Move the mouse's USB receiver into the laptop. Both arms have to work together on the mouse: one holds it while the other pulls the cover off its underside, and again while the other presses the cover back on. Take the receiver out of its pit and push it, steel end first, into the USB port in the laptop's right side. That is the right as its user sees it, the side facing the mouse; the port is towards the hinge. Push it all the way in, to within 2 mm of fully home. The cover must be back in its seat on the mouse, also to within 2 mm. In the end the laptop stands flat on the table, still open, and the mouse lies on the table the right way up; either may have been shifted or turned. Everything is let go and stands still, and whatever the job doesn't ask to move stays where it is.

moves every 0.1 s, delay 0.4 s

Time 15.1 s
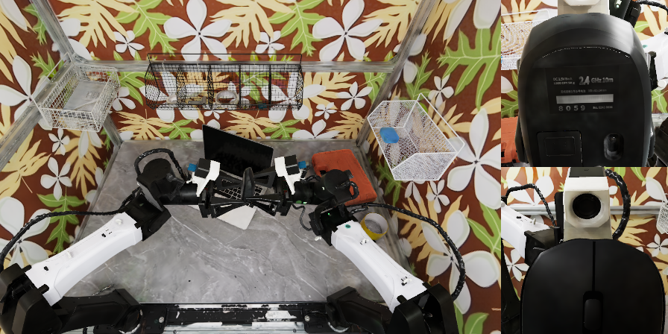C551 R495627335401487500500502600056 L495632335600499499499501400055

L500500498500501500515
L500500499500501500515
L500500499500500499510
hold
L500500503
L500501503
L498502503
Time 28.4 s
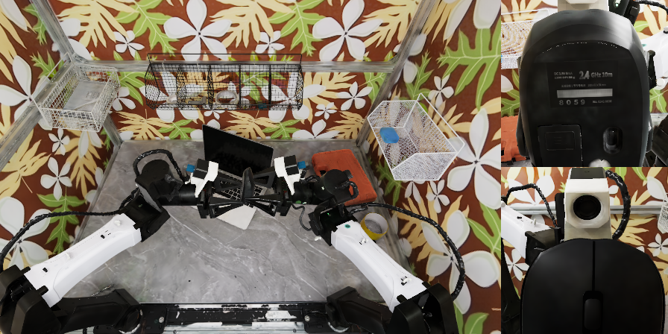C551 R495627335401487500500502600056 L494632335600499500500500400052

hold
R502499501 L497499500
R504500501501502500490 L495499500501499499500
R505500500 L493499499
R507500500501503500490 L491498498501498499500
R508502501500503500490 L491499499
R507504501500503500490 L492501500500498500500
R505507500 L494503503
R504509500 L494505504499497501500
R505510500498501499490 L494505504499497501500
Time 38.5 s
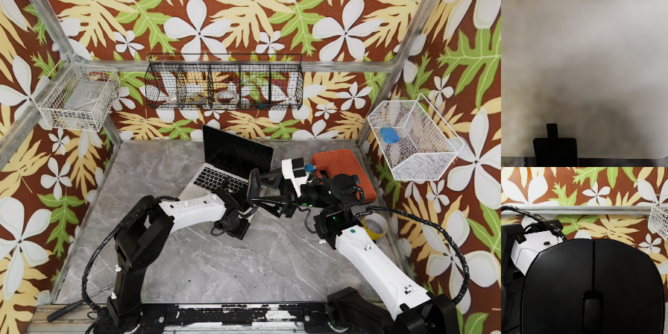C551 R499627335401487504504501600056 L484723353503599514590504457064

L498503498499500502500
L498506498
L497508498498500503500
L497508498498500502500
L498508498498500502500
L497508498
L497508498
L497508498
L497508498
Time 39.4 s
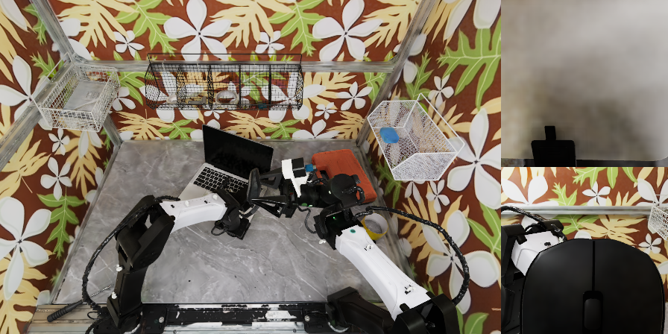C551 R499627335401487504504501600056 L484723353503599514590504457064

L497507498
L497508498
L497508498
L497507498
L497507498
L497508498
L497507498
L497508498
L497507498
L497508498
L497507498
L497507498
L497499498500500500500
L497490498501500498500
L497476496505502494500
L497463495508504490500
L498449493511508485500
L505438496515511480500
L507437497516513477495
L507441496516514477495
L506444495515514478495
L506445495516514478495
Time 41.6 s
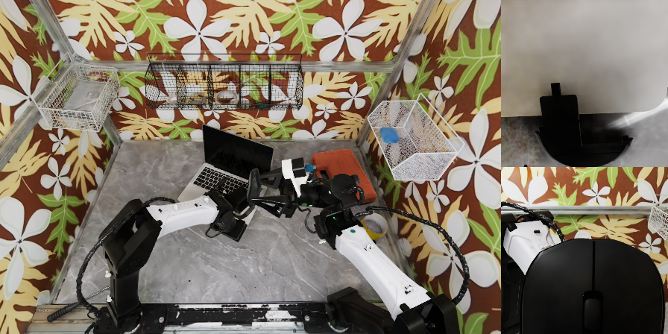C551 R499627335401487504504501600056 L483714350513597519587498451064

L506443497516514477495
L505442497516514476495
L505441497517515476495
L505441495517515476495
L505440493517516476495
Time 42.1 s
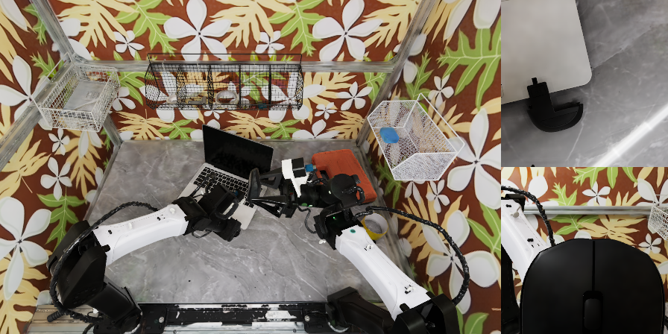C551 R499627335401487504504501600056 L484697345540587528575486436055

L505439492517516476495
L505439491517516476495
L505438490518516475495
L504438489518516475495
L503437488518516475495
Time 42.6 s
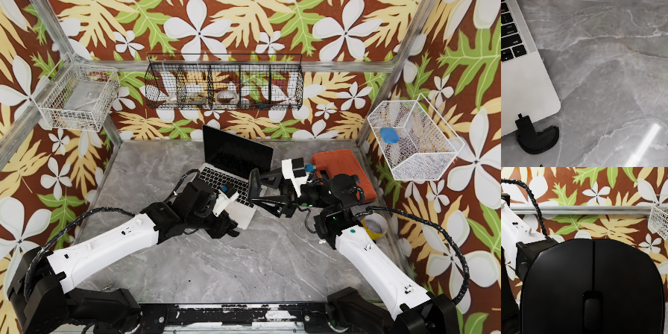C551 R499627335401487504504501600056 L485680343565569531559480422047

L503436487519516475495
L502435486519517475495
L501435484519517475495
L500434483520517475495
L499434481520517475495
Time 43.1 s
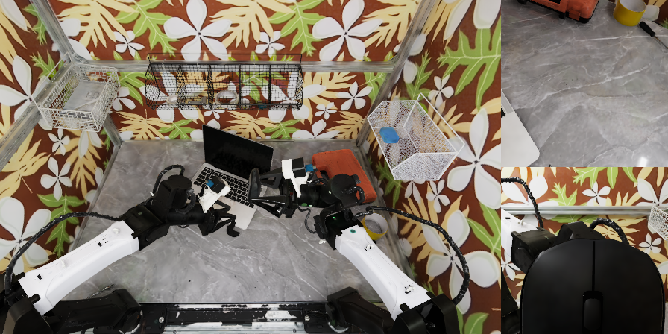C551 R499627335401487504504501600056 L486663340585545527540479411038

L498433480520517475495
L502438480518517476495
L505443480515517478495
L506459484511513484495
L506471487507509490495
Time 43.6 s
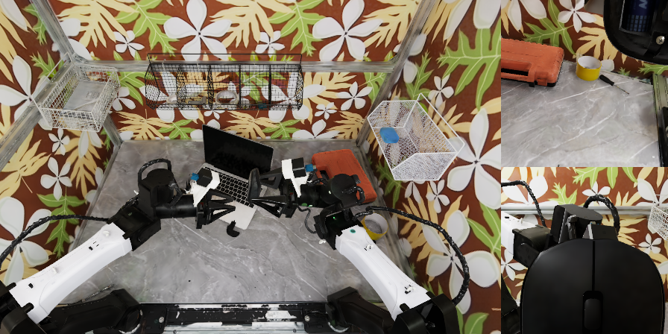C551 R499627335401487504504501600056 L488646338597518516518487403030

L504476489506506493500
L503477490506505494500
L501478491506503495500
L498478492506502495500
L497478492506501495500
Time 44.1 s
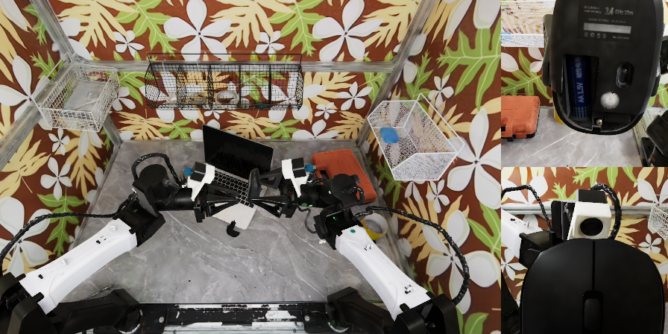C551 R499627335401487504504501600056 L492637335600503504504492400022

L496478493505501495500
L496478493505501495500
L496478493505501495500
L496480494505501495500
L496485494504500496500
L497490496503500498500
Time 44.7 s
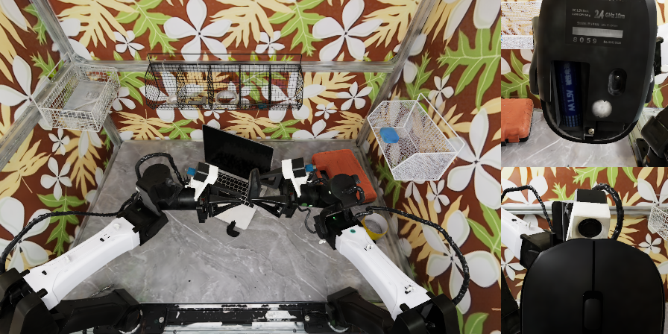C551 R499627335401487504504501600056 L493637335600503501502492400022

L498496498
hold
L501503501
L500503501
L501504501
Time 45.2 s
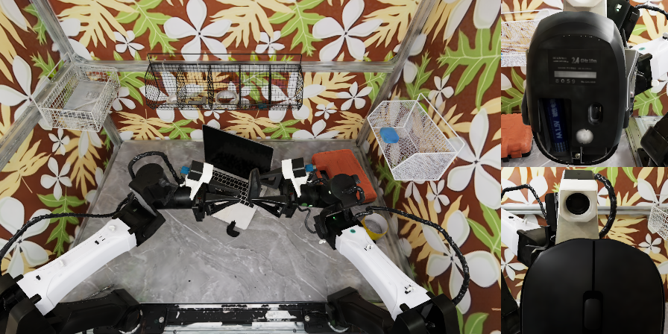C551 R499627335401487504504501600056 L492631333600498501501497400022

L500503501
L500503501
L500503501
L500503501
L500502501
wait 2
L504503500500501500500
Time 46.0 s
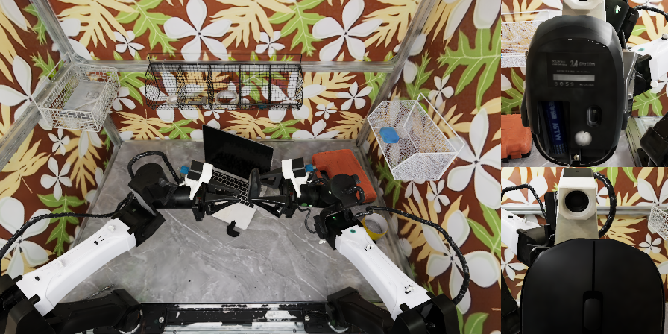C551 R499627335401487504504501600056 L492631333600498501501497400022

L509504499499502501500
L512506499498503501500
L512506500498503501500
L510504500
L509500500500502500500
L510498500500502500500
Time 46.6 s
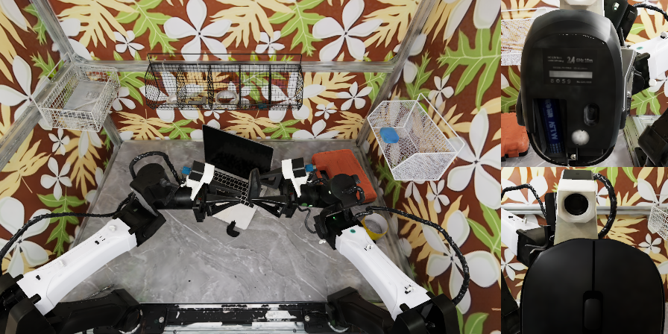C551 R499627335401487504504501600056 L494633332600500498498495400022

L508497502
L506498502500501499500
L505497501
L504497501
L503497501
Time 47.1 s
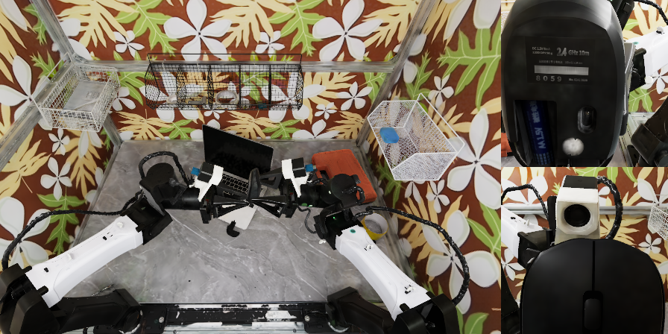C551 R499627335401487504504501600056 L497634332600501495495494400022

L502497502
L502498502
L502498502
L502498502
L502498502
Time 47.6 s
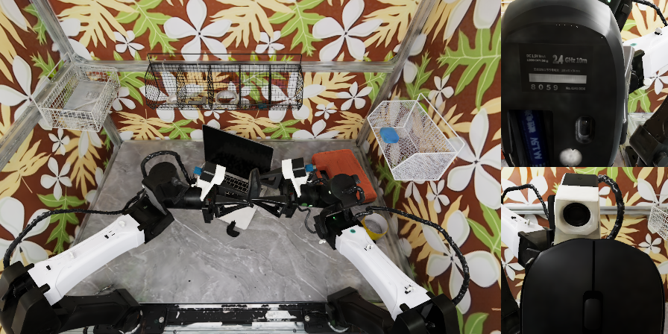C551 R499627335401487504504501600056 L498634332600501495495494400022

L501497501
L501497500
L501497500
L501497500
L500497500
L500497499
L500498499
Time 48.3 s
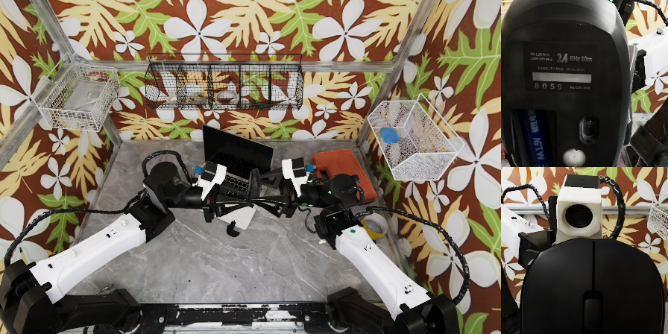C551 R499627335401487504504501600056 L498634332600501495495493400022

hold
hold
hold
L500499500501501500495
L500499500501501500495
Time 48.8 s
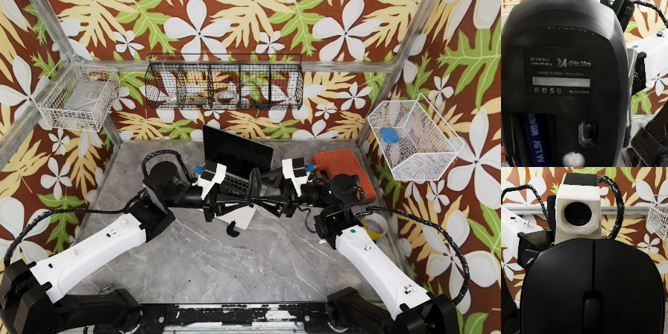C551 R499627336401487505505501600056 L498633332600500495495494400022

L500499500501501500490
L500500500501500500491
L500499500500500500493
L500500500500500500494
L500500500500500500495
L500500500500500500495
L500500500500500500505
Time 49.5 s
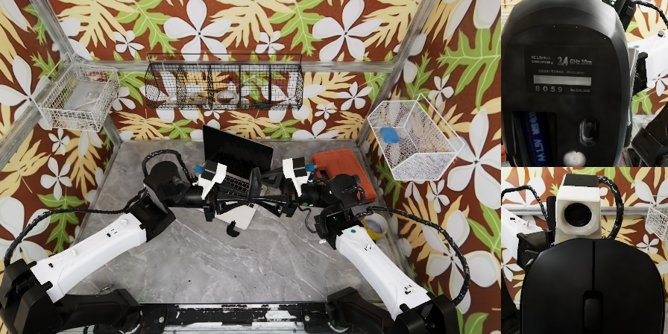C551 R499627336401486505505501600056 L498633332600500495495494400013

hold
hold
hold
L498499500
L496499500501499500500
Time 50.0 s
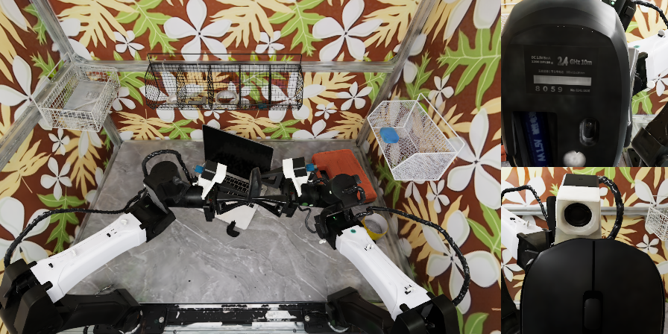C551 R499627336401486505505501600056 L498633332600500495495494400013

L494499500
L492499500
L486498500502497499500
L480497499502495499500
L475496499503494498500
L472496499503493498500
L474504503501490499500
L475513507499487501500
L486528513495481503500
R500498500 L498543519491477506500
R500497500 L507553524488473508500
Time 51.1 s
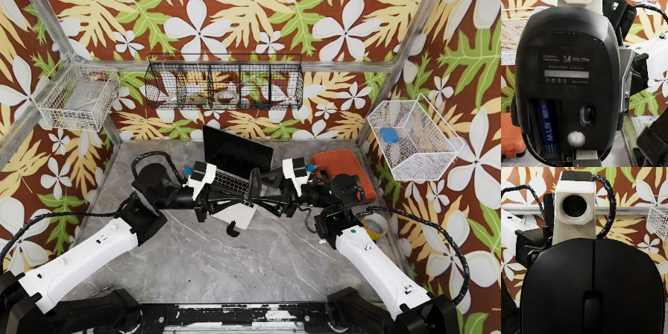C551 R499627335401487504504501600056 L492631332600498501501497400013

R500497500 L510556525488471509500
R500497500 L508556528488469509500
R500497500 L505557530488468509500
R500498500 L504558531487467509500
R500498500 L503557531488466508500
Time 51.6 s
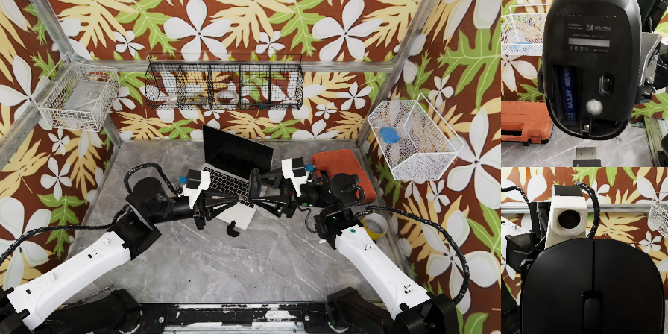C551 R499628336401487504504502600056 L492639334598501522522493403013

R500497500 L501554530489466508500
R501498500 L499553529489466507500
R501498500 L498551528490466507500
R501498500 L497550527490466506500
R501498500 L497546526491467506500
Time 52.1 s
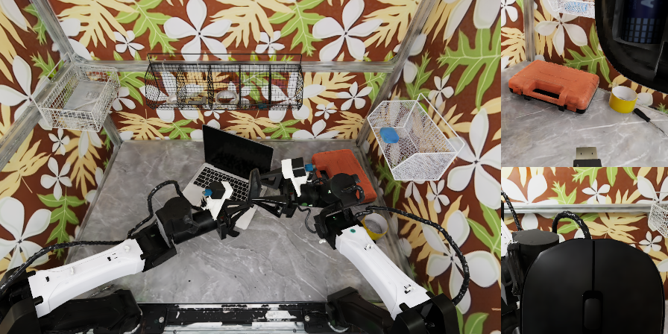C551 R499628335401487504504502600056 L498654340587513547549487414013

L497539526492467504500
L497535526493467503500
L496538524493467504500
L494543522492467506500
L493547519491468508500
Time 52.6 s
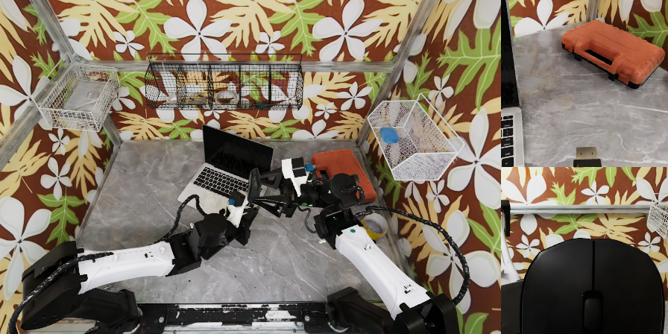C551 R499627336401487505504502600056 L503673346564528571576485437013

L491550518490468509500
L489551516490468510500
L487553515490468511500
L485555513490469513500
L483555511490469514500
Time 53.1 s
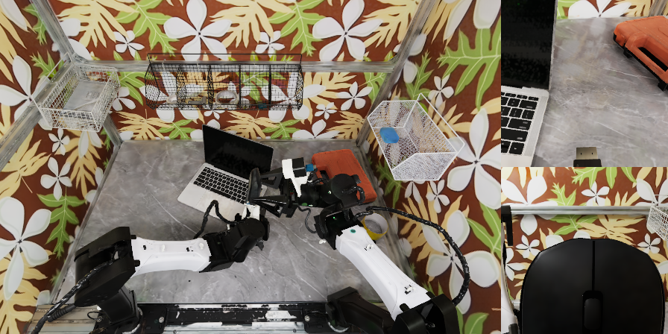C551 R499627335401487504504501600056 L511685355534537587594483470013

L481554508490470515500
L475543503492477515500
L471539500493480515500
L469534498494483516500
L475530501496485515500
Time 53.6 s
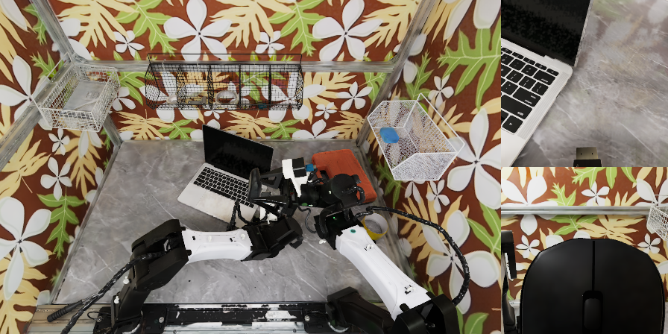C551 R499627335401487504504501600056 L518700362504548588598483505013

L474530500496487516500
L472525499497489516500
L472521499498492515500
L472518499498494515500
L473518500499495515500
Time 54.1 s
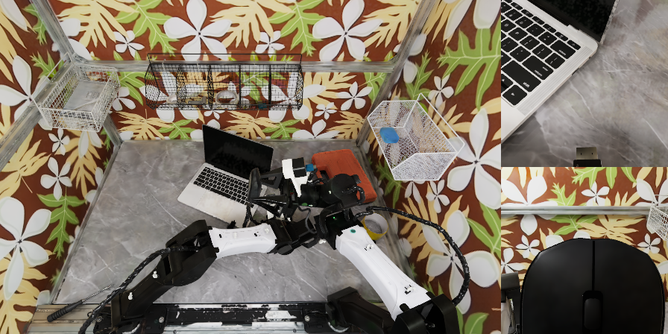C551 R499627335401487504504501600056 L519708364489554583597487522013

L476519500499496514500
L477521500499496514500
L477518500499497514500
L478514501500497513500
L477511500500497513500
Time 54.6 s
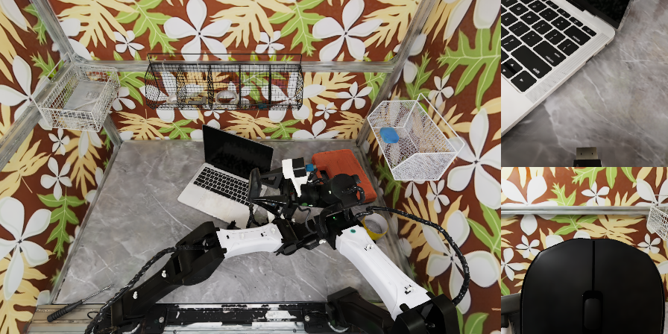C551 R499627335401487504504501600056 L518713364482556581596490528013

L478510500500497512500
L478510500500498512500
L478510501500498513500
L480510500500498512500
L483510498499499510500
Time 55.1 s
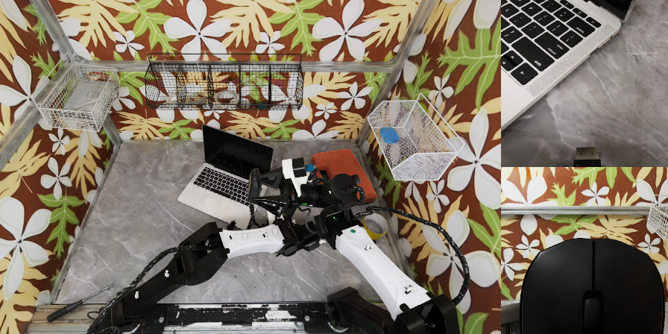C551 R499627335401487504504501600056 L518715363481556580595492529013

L487507499499499507500
L492502500499499504500
L497498501
L499499502
L501499502
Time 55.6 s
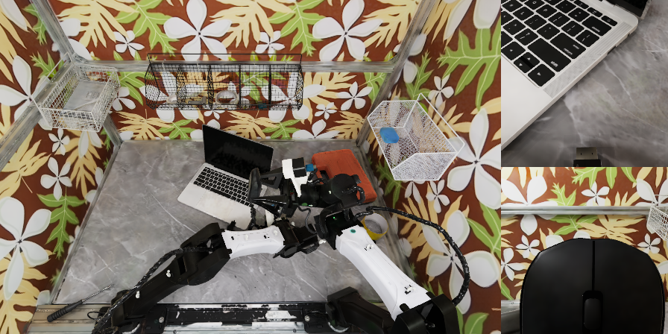C551 R499627335401487504504501600056 L514718363475554580596501529013

L502498502
L503498501
L503498500
L503499500
hold
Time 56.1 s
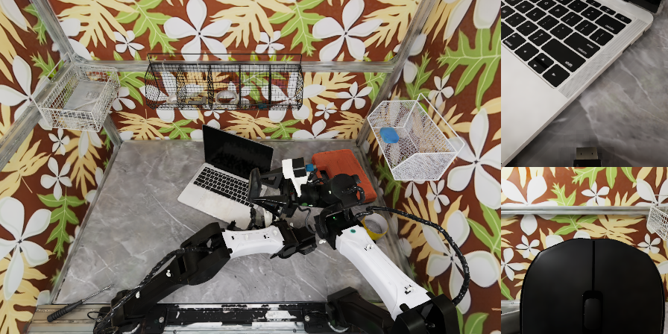C551 R499627335401487504504501600056 L512718363472554580595504530013

hold
hold
hold
L499503499
L497506499499500501500
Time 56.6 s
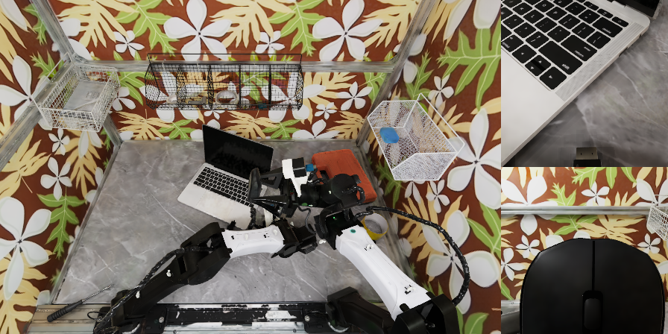C551 R499627335401487504504501600056 L513717363473554580595503530013

L495508499
L495509499499500502500
L495512499
L496513500499500503500
L496511500
L496509500
L497504500
L498502501
L498502501
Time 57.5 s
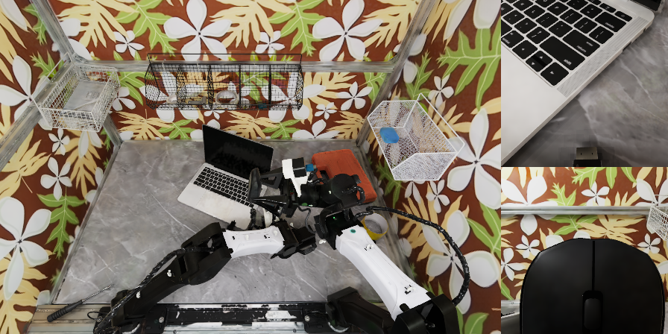C551 R499627335401487504504501600056 L512720363472554579595505530013

L498502501
L498501501
L498501500
L498502500
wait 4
L500500499499500500514
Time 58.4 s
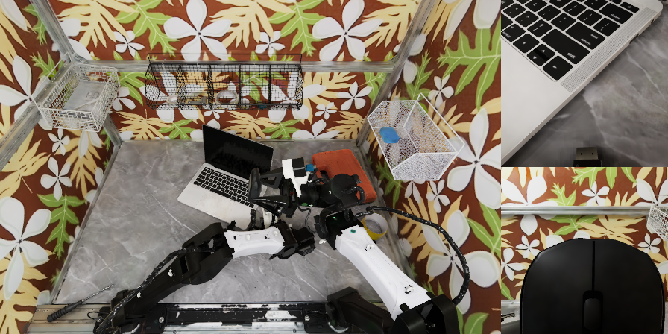C551 R499627335401487504504501600056 L511721363471553579595506531013

L500500499499500499513
L500500499499500500508
hold
L502498500
L502498500
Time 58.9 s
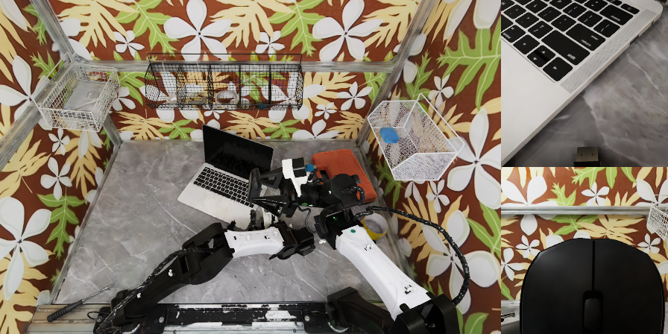C551 R499627335401487504504501600056 L511721363471553580595506531025

L502491498
L503483496
L499476493496504499500
L496471490493507498500
L489472489489512497540
L490473492486516495540
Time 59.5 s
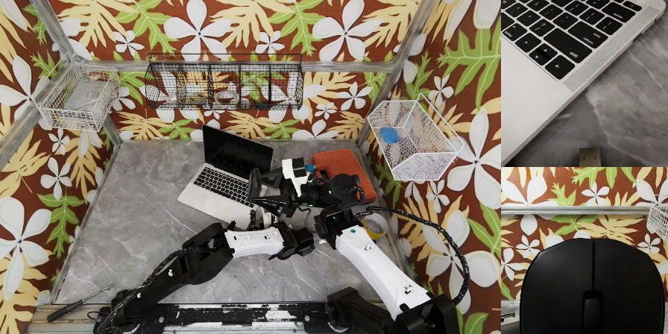C551 R499627335401487504504501600056 L511721363471553579595507531025

L489480495484518494520
L491488497483520493500
L493493496483521494500
L494493494482522494500
L496491493483523493500
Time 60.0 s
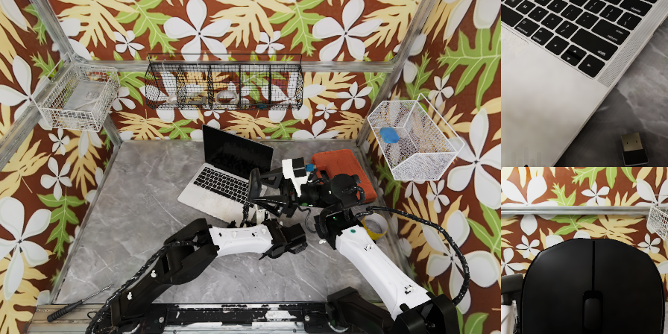C551 R499627335401487504504501600056 L503715359478565573597513518064

L495490492483523493500
L494490492483523493500
L494490491482523493500
L493491490482524493500
L492492489482523494500
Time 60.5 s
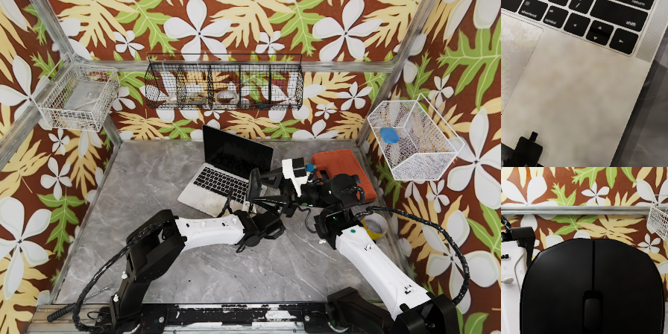C551 R499627335401487504504501600056 L493715357493582557599513494064

L497493489487519495500
L498497488488517496500
L498500487489515497500
L496500489489513498500
L497498493492510498500
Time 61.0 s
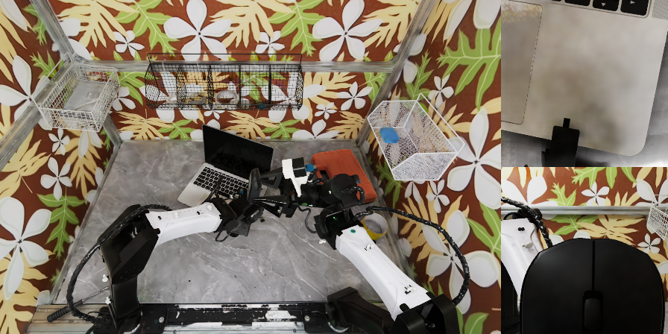C551 R499627335401487504504501600056 L486713356507593537596504471064

L501498494495507498500
L505500496497505498500
L506502498498504498500
L506504499498503498500
L506505500
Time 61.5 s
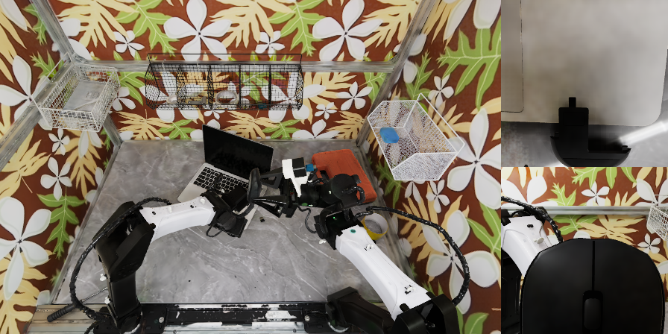C551 R499627335401487504504501600056 L483715353510597524592501460064

L505504500
L505502501
L506501501
L506501501
L506501501
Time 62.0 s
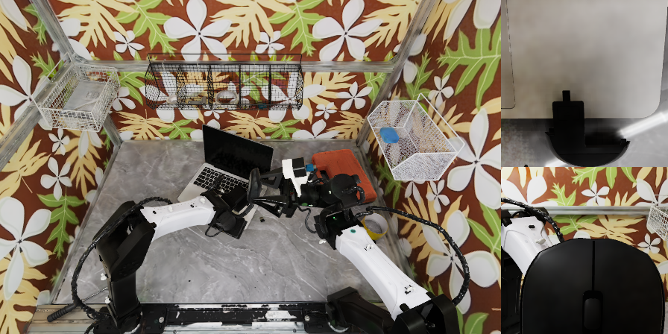C551 R499627335401487504504501600056 L483716352510597521590500457064

L505501502
L505500502
L504499502
L503499502
L502499502
hold
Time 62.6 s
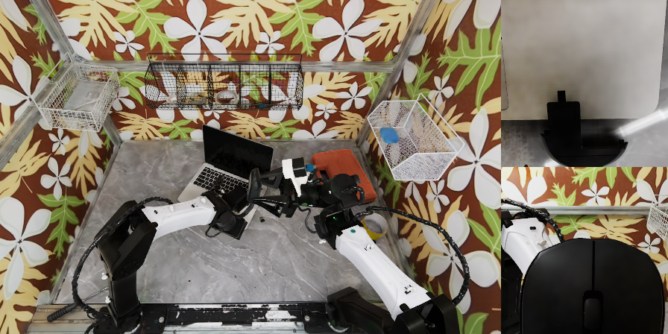C551 R499627335401487504504501600056 L483717351511597520590499457064

hold
hold
hold
L499504500499500502500
L498508500
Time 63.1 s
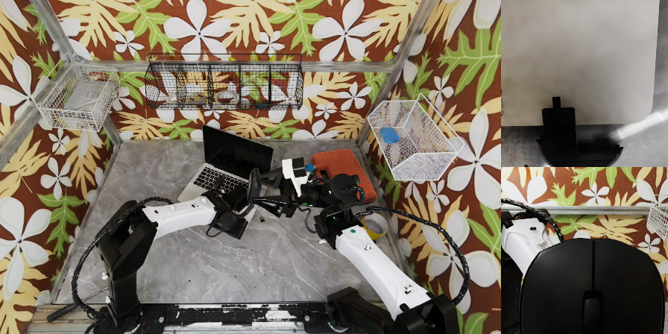C551 R499627335401487504504501600056 L484717352512597520590498456064

L497510499498500503500
L496510498498499503500
L496510498498499503500
L496507499
L497506499
L498507500499499502500
L498507500
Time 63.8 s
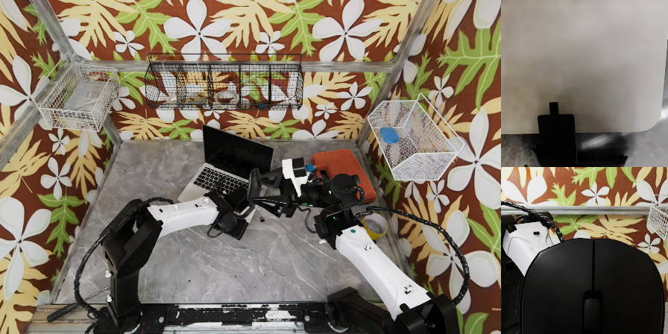C551 R499627335401487504504501600056 L484720352510598518590499456064

L498506500
L498502500
hold
hold
hold
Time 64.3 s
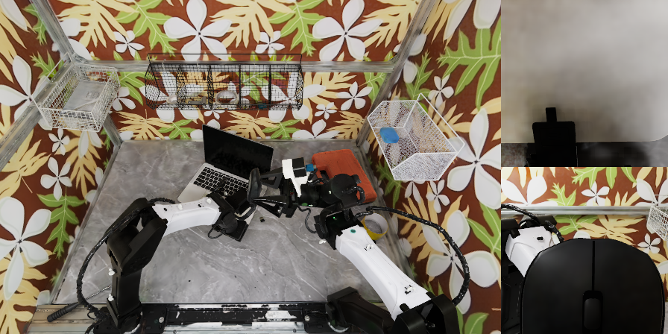C551 R499627335401487504504501600056 L484723351508598517590500456064

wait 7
L499499500500500501495
L499499500500500501495
L499499500500500501495
L499499500499500500495
L500499500499500500495
L500499500500500500495
L501500499500500500495
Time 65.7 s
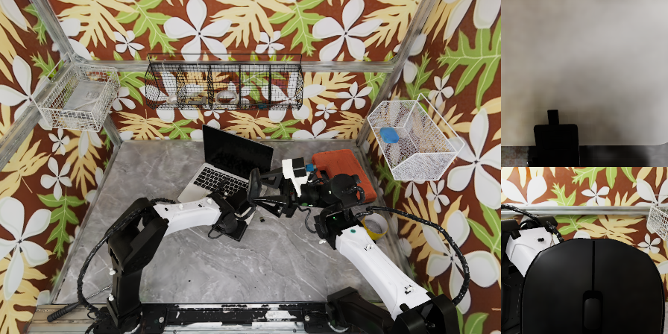C551 R499627335401487504504501600056 L483723352507598517590501456059

L500501499499500500495
L500500499499500500495
L501501499500500500495
L501500499500500500495
L501501499500500500508
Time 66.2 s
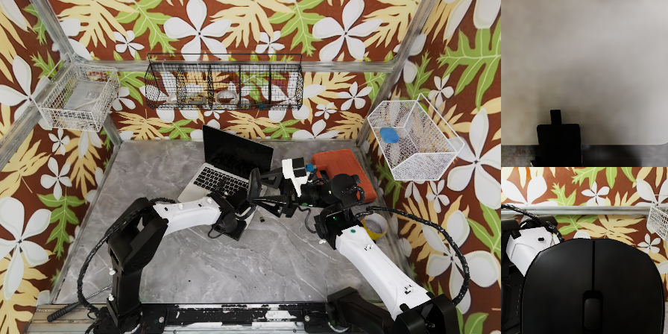C551 R499627335401487504504501600056 L483723352507598517590501457052

hold
hold
hold
L501494500501501498500
L500487500502501497500
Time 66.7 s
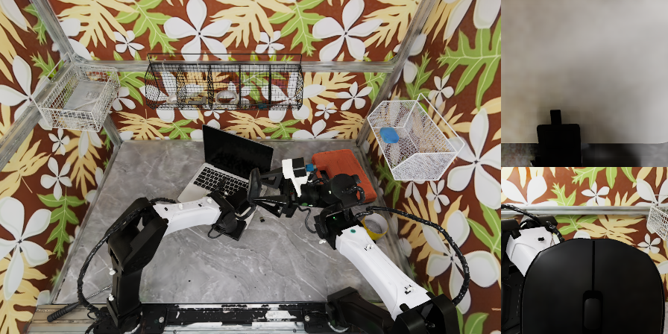C551 R499627335401487504504501600056 L483723352507598517590501457052

L500474498505503493500
L501461496509506489500
L502451494512510484500
L505448494514514481500
L507451494514516480500
L507453494514517480500
L507454494514518480500
L508452494515518480500
